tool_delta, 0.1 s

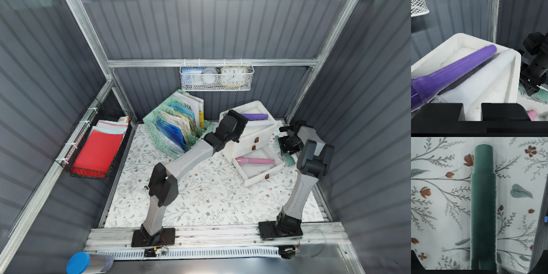R 504 875 539, -4 98 21, 99 1 14, 54. L 171 645 531, 65 34 68, 72 1 -70, 0. Camera 899, -1 79 62, 100 1 0

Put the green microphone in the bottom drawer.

R501501500500500501501 L471499506500492499500
